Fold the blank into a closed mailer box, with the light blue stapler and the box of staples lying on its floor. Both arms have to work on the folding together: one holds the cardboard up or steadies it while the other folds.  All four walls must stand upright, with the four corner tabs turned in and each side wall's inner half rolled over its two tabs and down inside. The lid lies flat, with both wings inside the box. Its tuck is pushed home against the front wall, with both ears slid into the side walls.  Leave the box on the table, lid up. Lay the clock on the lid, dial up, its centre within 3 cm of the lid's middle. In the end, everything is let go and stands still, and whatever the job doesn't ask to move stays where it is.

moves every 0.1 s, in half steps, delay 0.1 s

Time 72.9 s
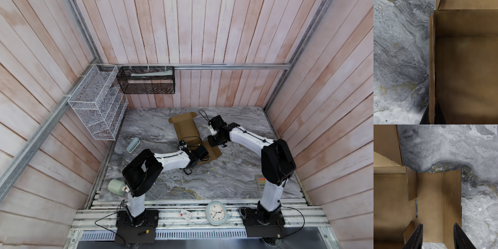C551 R540702378484593534595504532040 L496712355481585550594501533006

R526548505496500489508
R519562502496500494500
R516566498
R516568494
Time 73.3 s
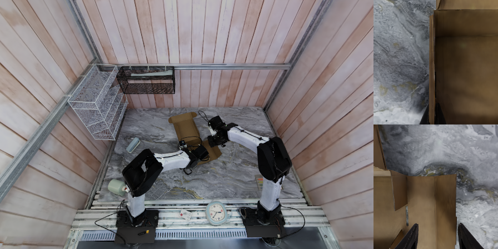C551 R541708378487594533595502532048 L496712355481585550594501533006

R511544494
R502530490496500500500
R492512483495498502492
R485500480495498502492
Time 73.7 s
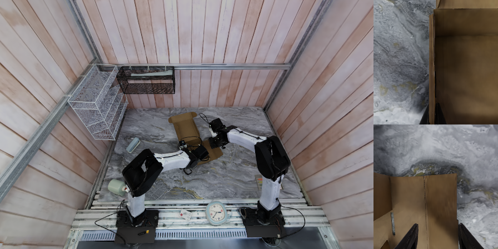C551 R543711380491593535595498530045 L495712355481585550594501533006

R482500481494496504476
R476500479493494506480
R475502476492494508481
R472506473490492509491 L508500501
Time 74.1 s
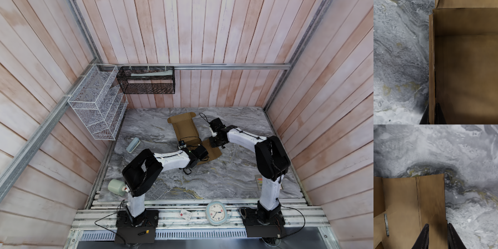C551 R545710381494593537596495528018 L494712354480585549594503534006

R471506472490492509495 L507500503
R469506471489492510500 L507500503
R469508471489492510500 L506500502
R469508471489492510500 L506500502
R471508472489492510500 L506500502
R471508472489492510500 L506500502
R471508472489492510500 L506500502
R471508472489490510500 L505500504
R471508472489490510500 L505500504
R471508472489490510500 L505498504
R471508472489492510486 L506498502
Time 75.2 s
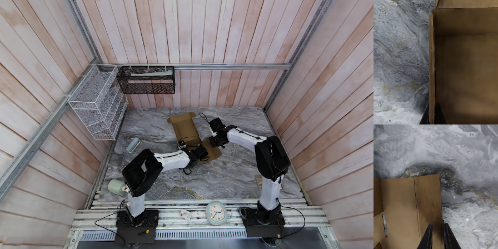C551 R545710381495593537596494528014 L494713354480585549594503534006

R471508472489490510486 L506498502
R465510470487490514500 L506498502
R478512475490492509500 L493500495
R508510491 L483502488493500510500
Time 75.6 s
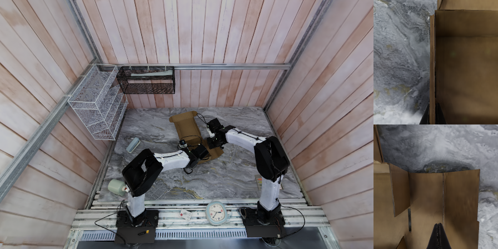C551 R538710378485593533594503534000 L498712356485584552594496533006

R520510498498504495500 L480504487493500512500
R520494500501506494500 L481502488493500510500
R515476500501506494500 L484502491496500509500
R503456499502508494500 L489500495498500506500
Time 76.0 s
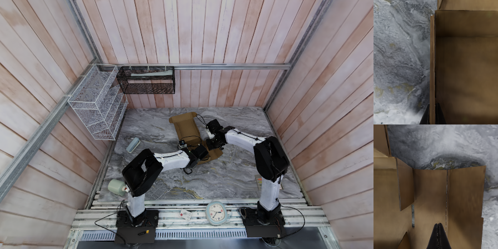C551 R538711376486594530594503534000 L496712355483585550594499533006

R491436501504508495500 L493498497
R472428503508506497500 L494498499
R458432497508504497500 L496498500
R452446490506502496500
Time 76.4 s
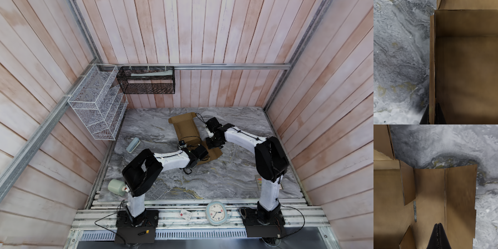C551 R535705375487595529595503532000 L496713355482585550594500533006

R455458489506504496500
R471468496505504498500
R486478503505502498500
R497486507506502496500
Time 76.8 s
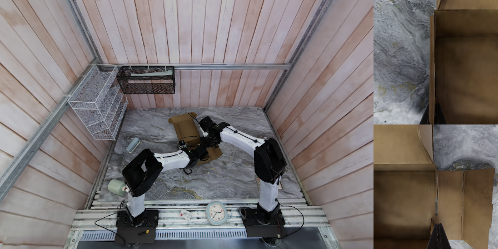C551 R528701372486594530594503533000 L496713355482585550594500533006

R500488511506502496500
R499486513506502496500
R499486513508502497500
R499486513508502497500
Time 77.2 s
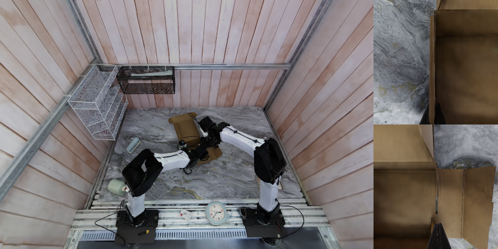C551 R528701372487595529594503533000 L495713355482585550594501533006

R499486513508502497500
R497486512507502499500
R498490510
R500496504
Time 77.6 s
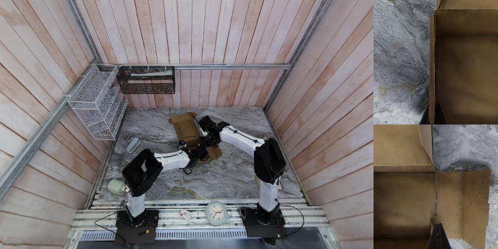C551 R528699373488594532595501532000 L495712355482585550594501533006

hold
hold
hold
hold
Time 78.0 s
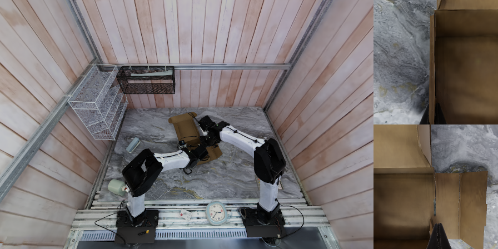C551 R528699373488594532595501532000 L495712355482585550594501533006

R498502488496500500500
R501506478491500501500
R503512462484500497514
R509516449478500495510
R508524447478498495526
R508528451478498495517
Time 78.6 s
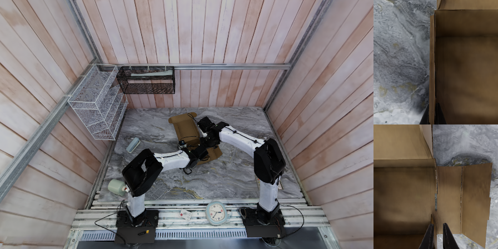C551 R529700369490596527595501532018 L495712355482585550594501533006

R508542460482498497524
R512556466485498496515
R512564472486498496512
R508562482492498499500
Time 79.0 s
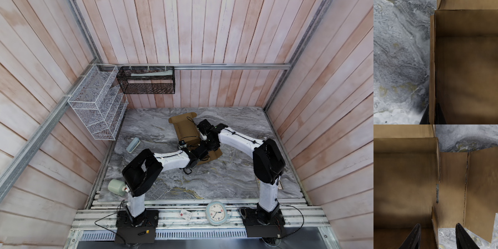C551 R530705365493597522595500532044 L495712355482585550594501533006

R502540490
R499522491
R498510495
R499510491
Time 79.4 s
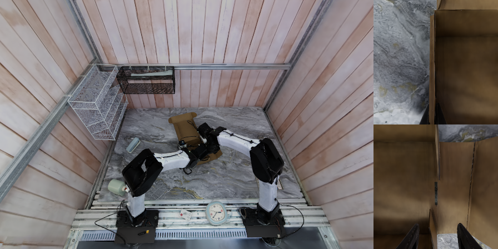C551 R530709365493597522595500532046 L495712355482585550594501533006

R502510490
R503512488
R503510488
R503510488
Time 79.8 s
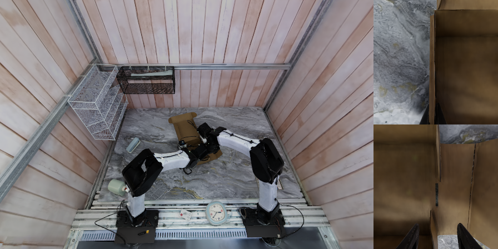C551 R530710365492597521595500532046 L495712355482585550594501533006

R501506492496500500460
R502502496498500499460
R501500498498500499480
hold
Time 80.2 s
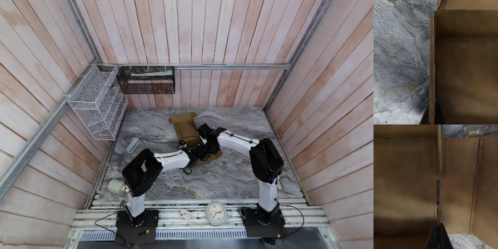C551 R530710364492598520595501532003 L495712355482585550594501533006

hold
hold
hold
hold
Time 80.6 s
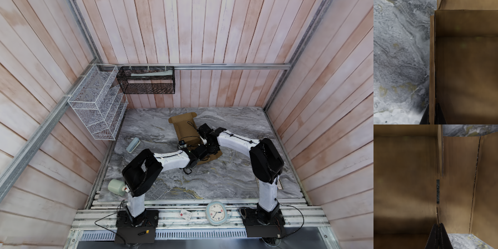C551 R530710364492598520595501532003 L495712355482585550594501533006

R501496503500500500511
R501492503502500501511
R500478504502500501508
R502464505
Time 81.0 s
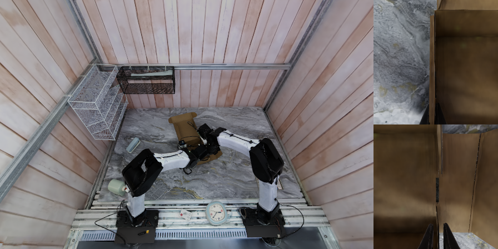C551 R531710363493598519595501532013 L495712355482585550594501533006

R502452510504498502500
R503444514506498502500
R512450523509496504500
R520458530513496506500
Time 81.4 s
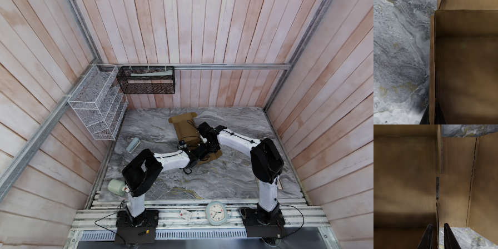C551 R530707364493598518594500534014 L495712355482585550594501533006

R539464547516496509507
R555462565521496511507
R560466569523498512516
R555468565526496511513
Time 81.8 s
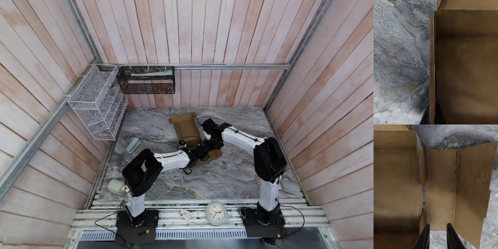C551 R539705371491597522594501533026 L495712355482585550594501533006

R536472553522496509517
R525472543520496509510
R513472532517498507510
R507474520513500506506
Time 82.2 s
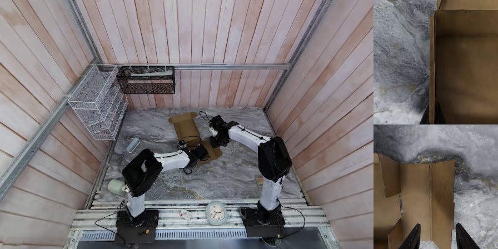C551 R544706377490596527594501533045 L495712355482585550594501533006

R503474512511500505500
R502474510511500505500
R502474510511500505500
R502474510509500504500
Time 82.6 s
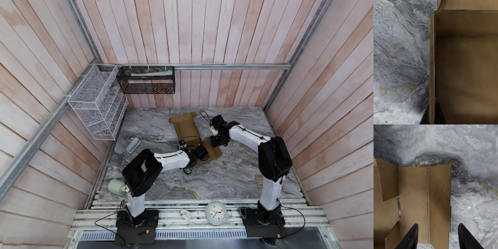C551 R544706377490596528594501533048 L495712355482585550594501533006

R502472512511500505500
R502474512509500504500
R501482509507500503500
R500494504
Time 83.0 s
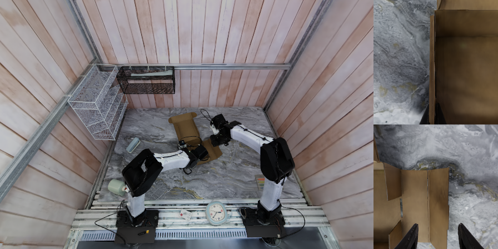C551 R544702378488594532594501533048 L495712355482585550594501533006

R500502500
R501504498
R501504498
R501504498
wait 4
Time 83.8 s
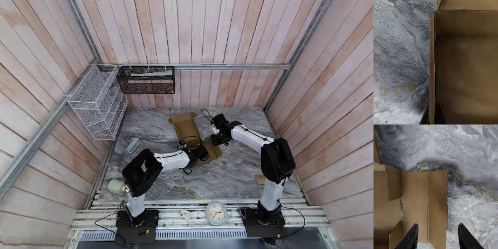C551 R544702378488594532594501533048 L495712355482585550594501533006

R501516503
R501530503
R501552503500502500500
R500568504
R498572506
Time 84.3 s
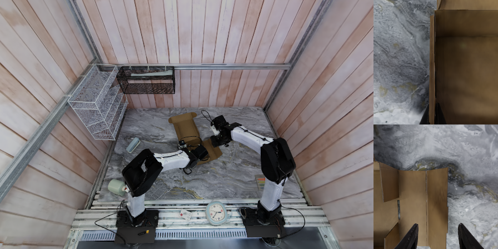C551 R545707378488594533594501533048 L495712355482585550594501533006

R497570507498504499500
R493544506
R489520504
R480498500500504500493
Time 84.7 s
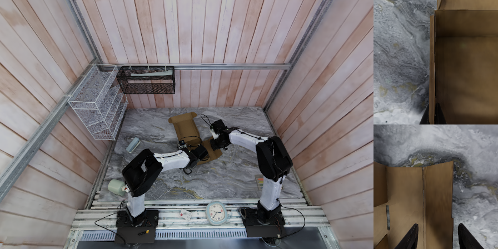C551 R545713378488594533594501533048 L495712355482585550594501533006

R474486495500504500493
R474486495498502499476
R471484496500500500480
R481490498500500500481
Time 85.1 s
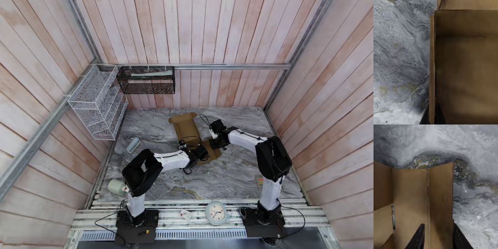C551 R542711377487594533595501533022 L495712355482585550594501533006

R487496499498502499491
R490496498498502499495
R489496500
R489496500
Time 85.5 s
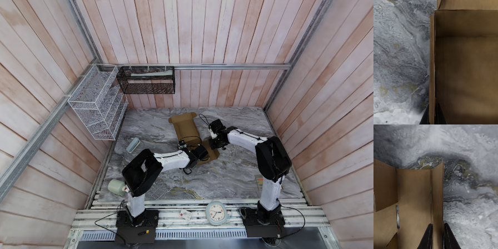C551 R542711377487594532595502533014 L495712355482585550594501533006

R488496502
R490498502
R496502500
R501506498
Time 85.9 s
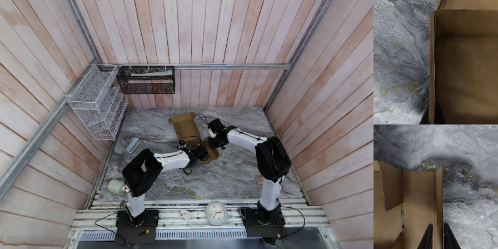C551 R540710377487593533595502532014 L495712355482585550594501533006

R503508499
R503508499
R503506499
R502504501501500498486
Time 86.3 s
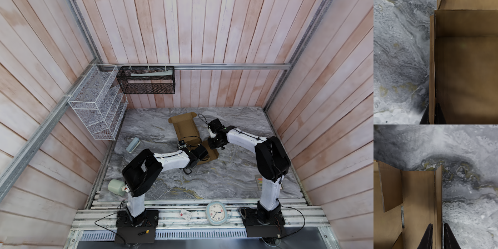C551 R541711377488594532595502532014 L495712355482585550594501533006

R502500501501500498486
hold
hold
hold
